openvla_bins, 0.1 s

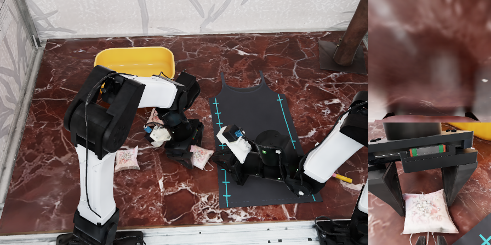R 88 91 989, -78 -10 62, 51 -66 54, 13. L 24 87 1028, 34 67 65, 35 -74 58, 63. Camera 883, 0 -61 -79

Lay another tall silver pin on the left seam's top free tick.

128 128 128 128 128 127 33 128 128 128 128 128 128 115
